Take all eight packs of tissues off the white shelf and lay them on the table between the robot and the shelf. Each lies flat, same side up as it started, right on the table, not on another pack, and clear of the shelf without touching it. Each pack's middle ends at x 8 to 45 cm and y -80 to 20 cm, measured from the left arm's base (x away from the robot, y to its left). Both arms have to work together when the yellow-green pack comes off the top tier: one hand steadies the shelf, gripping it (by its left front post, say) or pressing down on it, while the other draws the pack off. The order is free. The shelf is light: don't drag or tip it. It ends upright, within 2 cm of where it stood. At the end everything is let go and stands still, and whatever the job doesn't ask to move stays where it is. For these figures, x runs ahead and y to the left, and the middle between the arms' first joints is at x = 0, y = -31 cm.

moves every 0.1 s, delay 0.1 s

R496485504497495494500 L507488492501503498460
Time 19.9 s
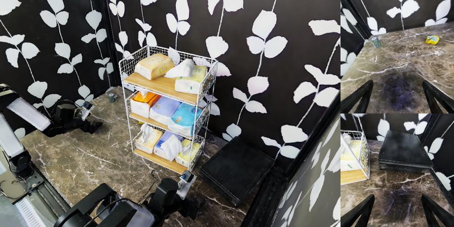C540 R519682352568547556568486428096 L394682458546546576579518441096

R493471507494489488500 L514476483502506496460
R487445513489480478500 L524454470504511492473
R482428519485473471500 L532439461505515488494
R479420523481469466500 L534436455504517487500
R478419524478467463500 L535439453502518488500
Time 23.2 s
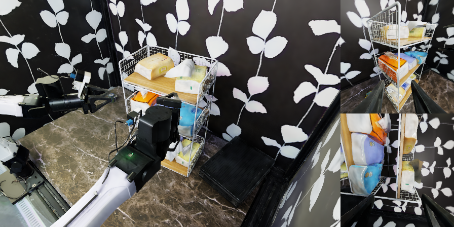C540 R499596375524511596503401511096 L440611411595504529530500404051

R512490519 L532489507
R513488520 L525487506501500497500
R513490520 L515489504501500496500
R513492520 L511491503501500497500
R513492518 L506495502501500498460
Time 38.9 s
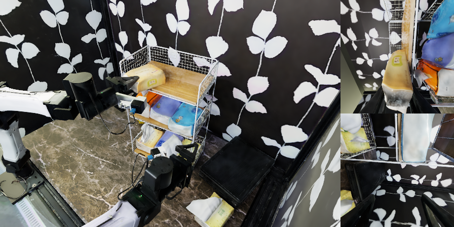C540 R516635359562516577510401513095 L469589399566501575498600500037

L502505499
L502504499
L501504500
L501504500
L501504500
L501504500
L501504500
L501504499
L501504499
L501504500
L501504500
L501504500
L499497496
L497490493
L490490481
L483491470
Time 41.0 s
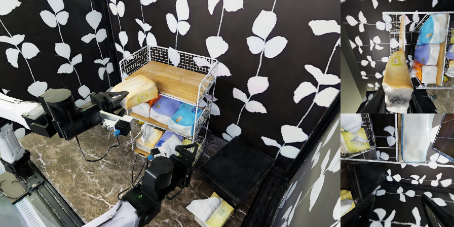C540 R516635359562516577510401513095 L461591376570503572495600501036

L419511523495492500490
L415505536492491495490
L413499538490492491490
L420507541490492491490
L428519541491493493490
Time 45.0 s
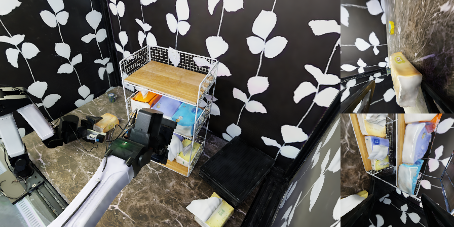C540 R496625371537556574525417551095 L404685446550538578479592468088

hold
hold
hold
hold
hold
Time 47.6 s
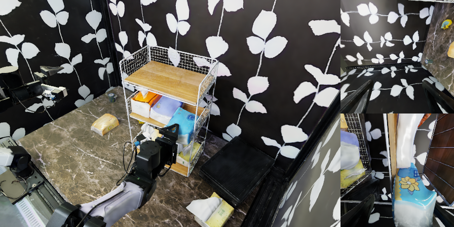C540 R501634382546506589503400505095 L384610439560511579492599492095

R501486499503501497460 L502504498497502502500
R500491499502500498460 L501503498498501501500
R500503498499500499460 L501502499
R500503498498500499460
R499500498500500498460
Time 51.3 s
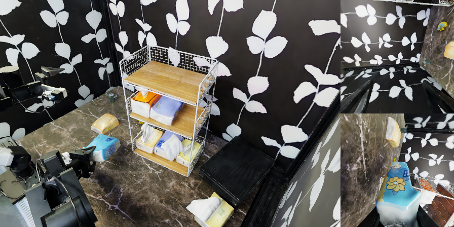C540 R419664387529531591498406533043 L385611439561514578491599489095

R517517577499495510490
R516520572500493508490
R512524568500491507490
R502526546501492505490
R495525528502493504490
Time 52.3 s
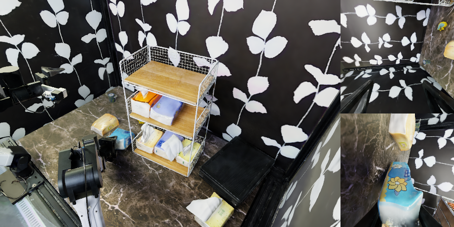C540 R429683418521539590506408539065 L385611439561514578491599489095

R495504505501499501510
R495504505501499501505
R496504504
R496503504
R496499504
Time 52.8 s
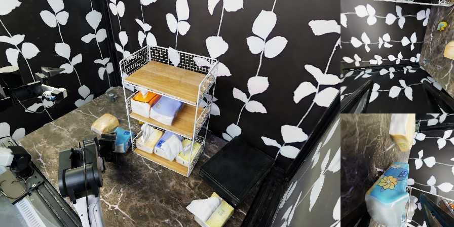C540 R429684418521539590505408539090 L385611439561514578491599489095

R496496504
R497496503
R498497501
hold
hold
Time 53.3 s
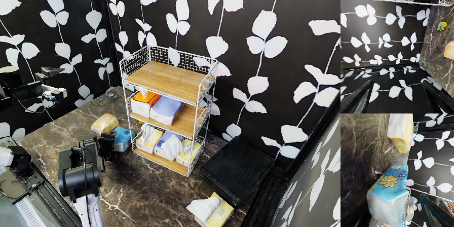C540 R428683419520538590506407537090 L385611439561514578491599489095

hold
R499501490
R496501481
R494496466
R493486455
R500451465503503501500
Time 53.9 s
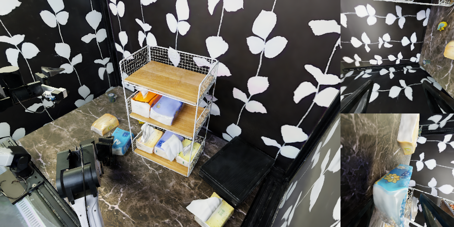C540 R425686413518540590504408540090 L385611439561514578491599489095

R507427477504504501500
R530424482505505500500
R548436477504505499500
R565458472502505496505
R573475468500504494505
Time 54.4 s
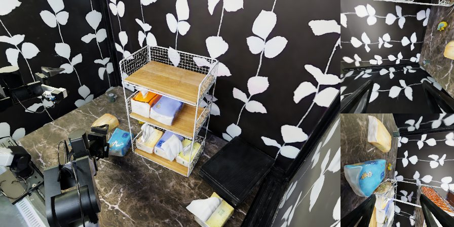C540 R430657405518528594509404527091 L385611439561514578491599489095

R571479468500503493500
R567475469503501494500
R563470470505499494500
R562469470505499495500
R552473474505498495500
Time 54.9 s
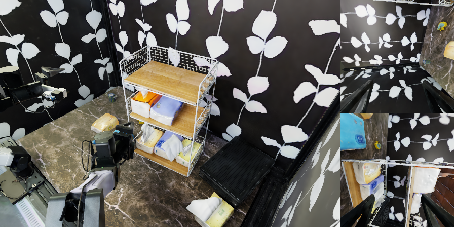C540 R460643394528520594507402518094 L385611439561514578491599489095

R543478478504497496500
R528490483500495496500
R520497486499496497500
R508503490497496498500
R501508493496497499500
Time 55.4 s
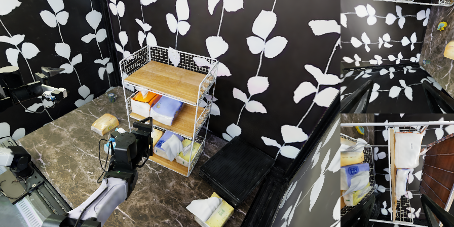C540 R477632389529509595503400509094 L385611439561514578491599489095

R499511494495498500500
R500511494495499500500
R501511493496499500500
R502510493496500500500
R502508494497500500500
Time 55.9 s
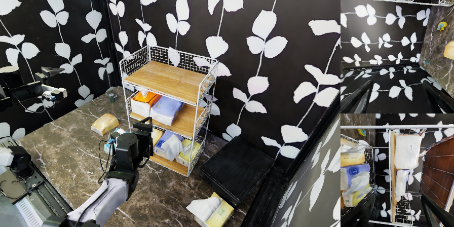C540 R477632388527510596503401510094 L385611439561514578491599489095

R502506496
R501504498
R501503499
hold
hold
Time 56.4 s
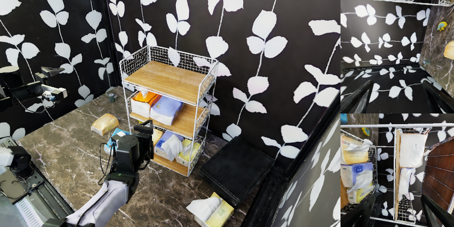C540 R477634387527513596503401513094 L385611439561514578491599489095

hold
R503499505
R506499510
R510498516
R512495522501499499500
R512488525503498499500
R512484527504498499500
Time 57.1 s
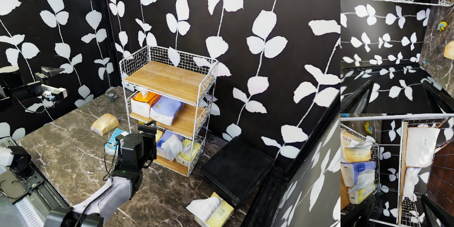C540 R481638390527517595504401516094 L385611439561514578491599489095

R510482527505498499500
R510480528505499499500
R510482527504499499500
R511485526504499499500
R512490527503500499500
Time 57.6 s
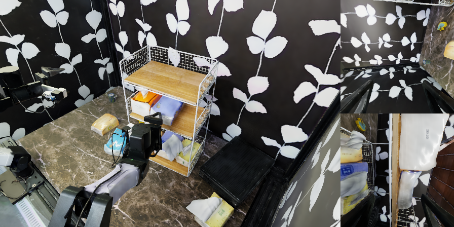C540 R485634399526515595503401515094 L385611439561514578491599489095

R512495528
R510494526
R509492522503499499500
R506498515503499499500
R504506510503499499500
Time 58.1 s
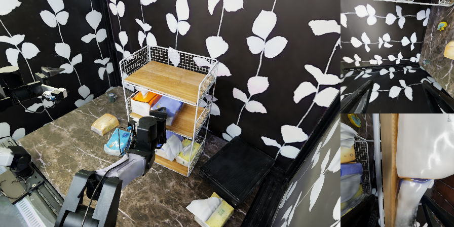C540 R489635407526516595504401515094 L385611439561514578491599489095

R501512506503500499500
R499515503
R495514494503500499500
R492514488
R486513478501500500500
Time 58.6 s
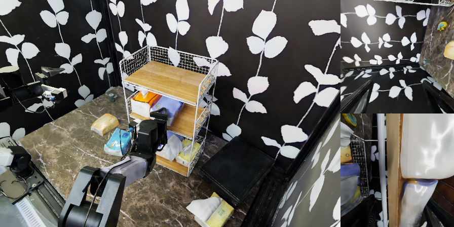C540 R489636407526510596502400509094 L385611439561514578491599489095

R482513470500500500500
R481513469500500500500
R481513473500500500500
R485511480501501500500
R487509483501501500500
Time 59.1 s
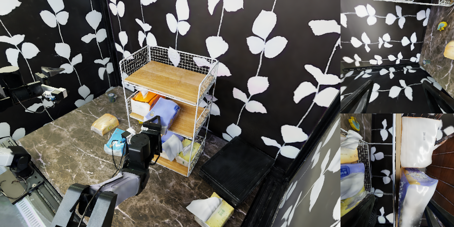C540 R483636395525504597500400504095 L385611439561514578491599489095

R492498490
R495488495500501500500
R498483500
R499480503
R499482505500501500460
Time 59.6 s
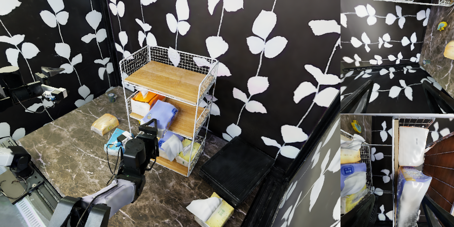C540 R481635391525503597500400503095 L385611439561514578491599489095

R499487504501501500460
R498491503501501500460
R498499503499501501460
R498502503498501501460
R499500503499501501465
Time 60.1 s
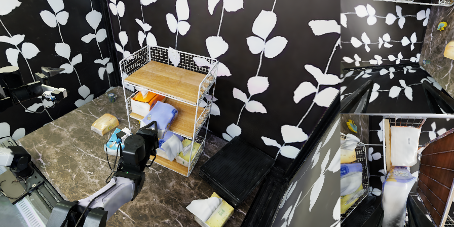C540 R481631391526502597499400502036 L385611439561514578491599489095

R499499503499500501465
R499499503499500501465
R499500502
hold
hold
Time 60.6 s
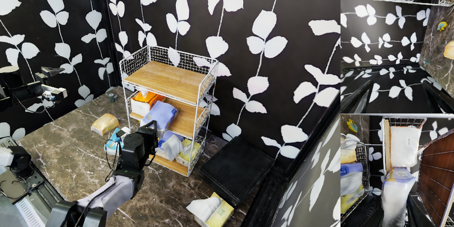C540 R481631392526503596500400503036 L385611439561514578491599489095

hold
R498494497
R496487494
R490488481
R484489468
R476491450
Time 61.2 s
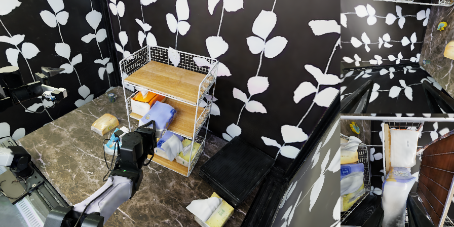C540 R479629390526505597500400505036 L385611439561514578491599489095

R471495438
R462504442501498500490
R457511450499496500490
R447528472495491500490
R442542487491488500490
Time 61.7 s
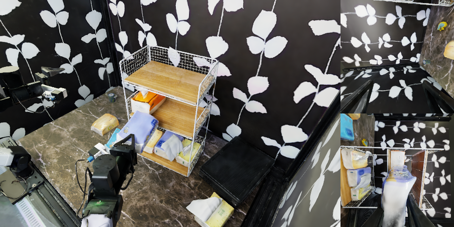C540 R461627369517502598500400502036 L385611439561514578491599489095

R440547500490486500490
R440549504489485500490
R441543509492483500490
R440535511496482501490
R439531516498480502490
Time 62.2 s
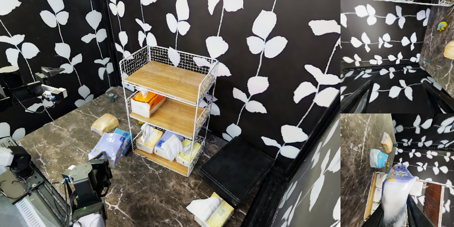C540 R434651368493525597492403525036 L385611439561514578491599489095

R435526518499478504490
R432522521500476505490
R428514524501474506490
R430512525503475508490
R435516523503476507490
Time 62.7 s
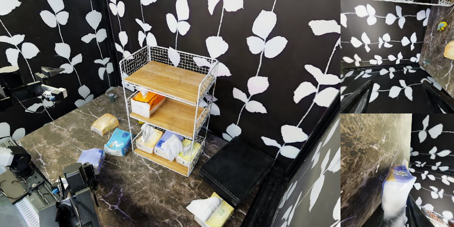C540 R410674374469543585480410539036 L385611439561514578491599489095

R455516514505483506490
R472513508507488505490
R486504503508493505490
R492505500506495503490
R496503498504496501540
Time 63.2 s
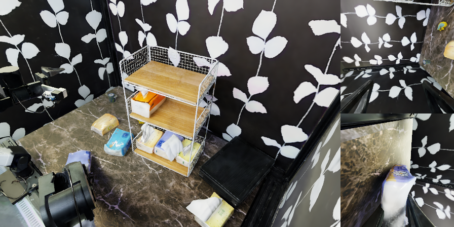C540 R397683379454541579480409535036 L385611439561514578491599489095

R498502496503496500540
R499503495502497500540
R499502495501497500516
R500501495502497500511
R500500495502497500500
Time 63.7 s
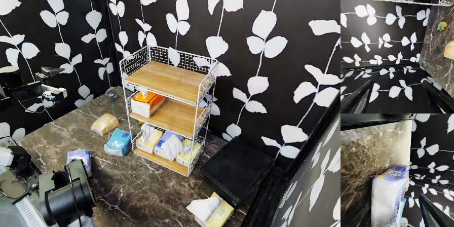C540 R396684379453539579480408534086 L385611439561514578491599489095

R500499497
hold
R500498501
hold
hold
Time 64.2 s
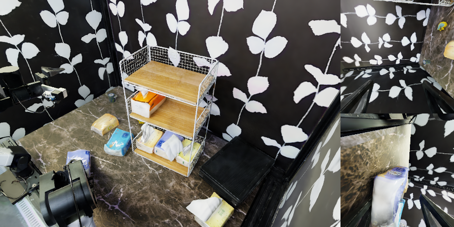C540 R395684378451538578479407532088 L385611439561514578491599489095

hold
hold
R506501491
R511501482
R518490471
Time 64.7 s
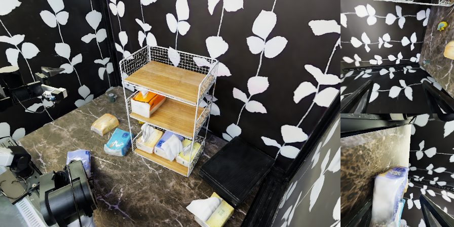C540 R396685376451539578479408532088 L385611439561514578491599489095

R520471467
R520442477502503504500
R519428487500505506500
R534431496495514513500
R550444499489521520500
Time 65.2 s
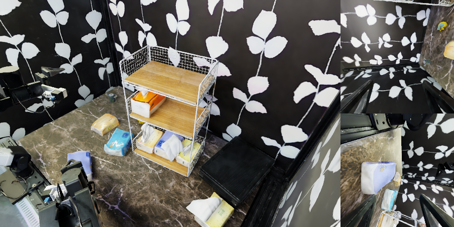C540 R403664367450529582486404525088 L385611439561514578491599489095

R564461500483527527507
R569466500482530532507
R570461501484531536500 L512503493
R571456501486531538500 L524507485
R572453501489531540500 L544512474502500499500
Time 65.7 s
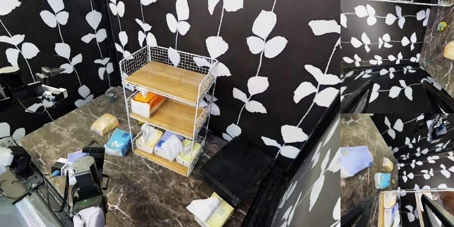C540 R428642369470521593528409530095 L387611437562514577490599490095

R571453499492530541500 L552515472502496497500
R569455498495529542500 L555516473503491496500
R567454497497528543500 L553512476504487494500
R566451497501527543500 L550506478505486491500
R565448497505526543500 L550502477505486489500
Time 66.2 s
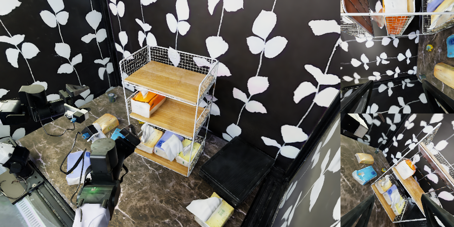C540 R458620372502517599575435509095 L415623419569517570483598492095

R565449497507526543500 L550498476504487486500
R565450497509525543500 L554495473504489485500
R557455497509523539500 L558491470503491484500
R549462496508520535500 L559489469503492484500
R535473494506516528500 L552489472502493486500
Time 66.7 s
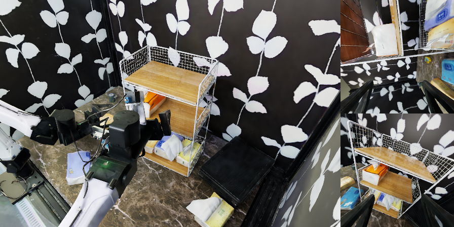C540 R485599374529513595594476475095 L440633406565511576486599498095

R528478492505513523500 L545492476502494488500
R516489492503509516500 L532491483501495491500
R509496492501506510500 L524492488501496493500
R503499493500504506500 L513493494501496495500
R503497493500504504500 L507494498501497496500
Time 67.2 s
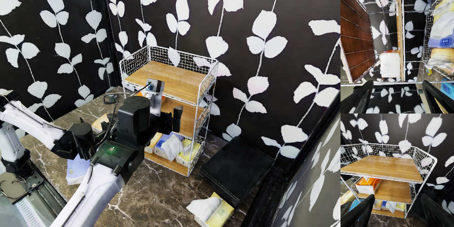C540 R493593375536515592593497464095 L456633397563503578495600500095

R503496493500504503500 L503496500501498498500
R503496493500503503500 L502496500
R502495494500503502500 L503497499
R501495495 L503498499
R501496496 L503498499
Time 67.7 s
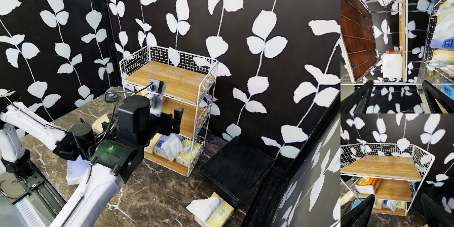C540 R494593374538517591592500462095 L457632397561502579497600500095

R500498497 L502499499
R499498498
R499497499
R499497499
hold
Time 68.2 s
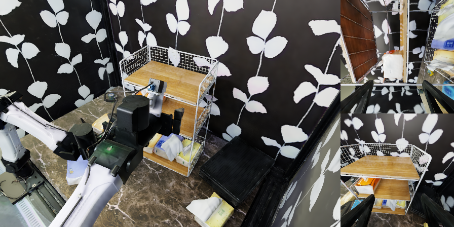C540 R494593373539517591592500461095 L458632397561501579497600501095

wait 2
L509501512
L517502525
L520501530
L518500535
L515491529
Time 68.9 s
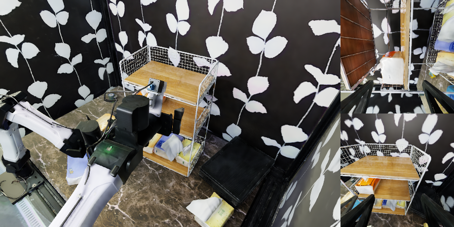C540 R494592373539517591592500461095 L462631402560500580498600501095

L515482523
L518488528500502502500
L521498536500502503500
L518501535
L513503528
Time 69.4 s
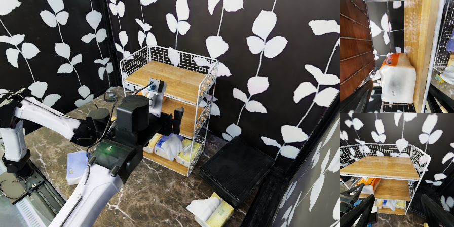C540 R494592373539517591592500461095 L468628414559501581498600501096

L507509513
L506515504499503501500
L503520500
L500523500
L491519488
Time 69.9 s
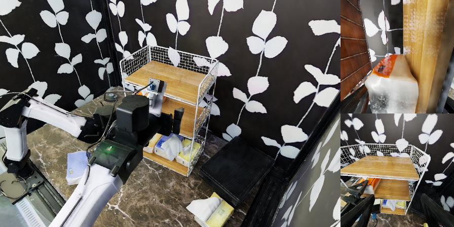C540 R494592373539517591592500461095 L471630418560501580497600501096

L485515475
L478515466
L473515457499500505500
L476502466492500511500
L480490478486499517500
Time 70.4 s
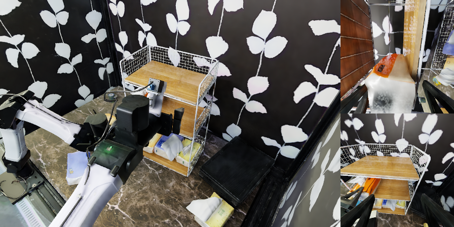C540 R494592373539517591592500461095 L466631407562499579502600500096

L489486503482498520500
L495486520480498520500
L492508523482498519500
L488530518484499520500
L488549507490500516500
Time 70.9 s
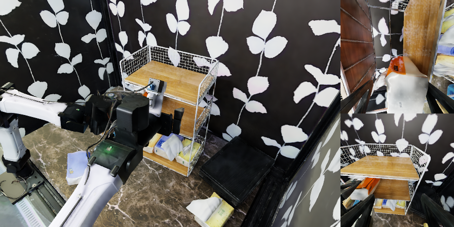C540 R494592373539517591592500461095 L467620406560521577489598481096

L491552501495501511500
L490540493505500500500
L488526485513499491500
L487513484517499488500
L487511484519499490500
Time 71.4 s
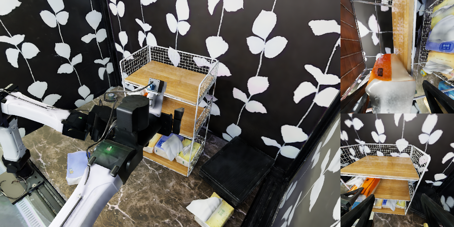C540 R494592373539517591592500461095 L464631405560520577490598483096

L491499492516499495500
L495488498512499497500
L497487502507499499500
L497491503504499500500
L497496503502499500460
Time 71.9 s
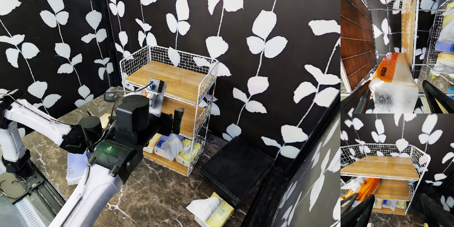C540 R494592373539517591592500461095 L462629402561502579498600499096

L497498503501499500460
L497499502501499500460
L497505502501499503460
L497505502501499503460
L497504502500500502460
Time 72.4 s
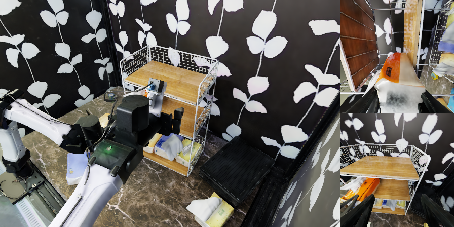C540 R494592373539517591592500461095 L462627402561501579499600500060

L498503501500500501460
hold
hold
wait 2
L497493497
L495487493
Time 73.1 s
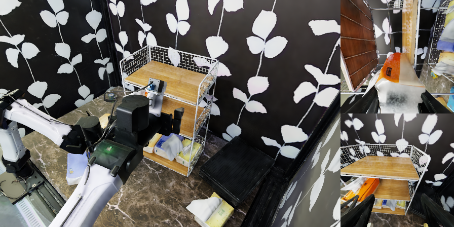C540 R494592373539517591592500461095 L462628402561501579498600500060

L488487482
L482487471
L473488455
L467488447
L461488445499498498490
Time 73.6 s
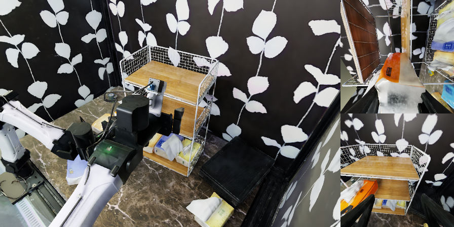C540 R494592373539517591592500461095 L457628390563502578495600501060

L457488448499496497490
L442485477498495498490
L429484506496494498490
L420481529495493498490
L419480538493492497490
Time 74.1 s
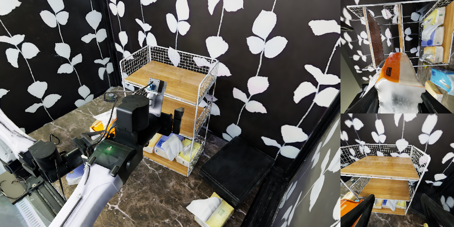C540 R494592373539517591592500461095 L438627374565504576492600502060

L423489535494494500490
L425500532496497504490
L427511536498497507490
L427518542499497508490
L432525551499496509490
